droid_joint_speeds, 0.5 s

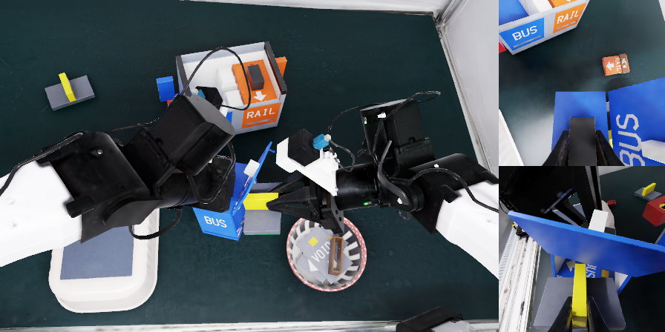R joints 17 69 42 -32 -55 -42, 209 -96 167, 4 86 -50, 97 -15 -19, 12. L joints -55 87 69 -36 -3 -39, 240 -16 177, 38 -45 -81, -33 -88 34, 22. Camera 1 2 714, 43 -10 -90, -5 -99 9

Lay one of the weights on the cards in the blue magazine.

[-0.02, 0.03, -0.01, 0.05, 0.02, 0.26, 1.00, 0.00, 0.00, 0.00, 0.00, 0.00, 0.00, 1.00]
